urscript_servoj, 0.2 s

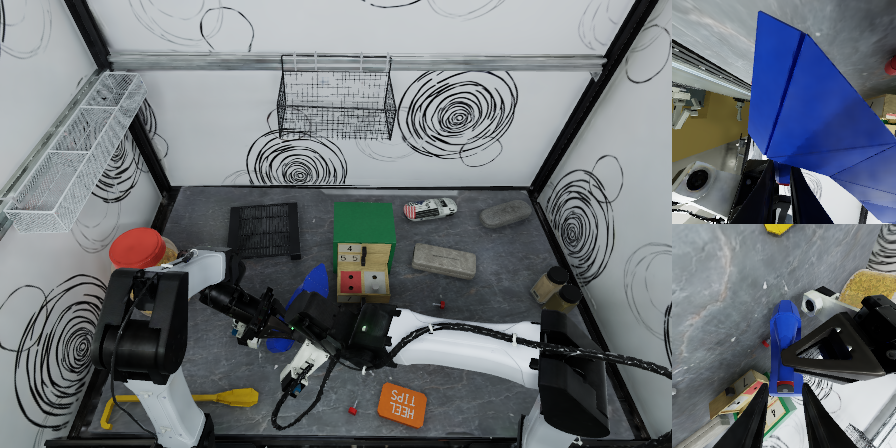R joints 67 103 77 -29 16 -92, 214 109 147, 47 42 -78, 27 77 58, 36. L joints -4 103 58 -70 62 -73, 219 140 122, -27 -86 -43, 96 -21 -17, 16. Camera -117 58 861, 64 -1 -76, 0 -100 1
servoj([1.1767, 1.7908, 1.3467, -0.5089, 0.2781, -1.5982]) # right
rq_move(157) # right
servoj([-0.0783, 1.7954, 1.0147, -1.2269, 1.0751, -1.2750]) # left
rq_move(211) # left

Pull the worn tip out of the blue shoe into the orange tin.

servoj([1.1767, 1.7907, 1.3467, -0.5075, 0.2768, -1.5986]) # right
rq_move(255) # right
servoj([-0.0784, 1.7954, 1.0147, -1.2268, 1.0736, -1.2748]) # left
rq_move(255) # left
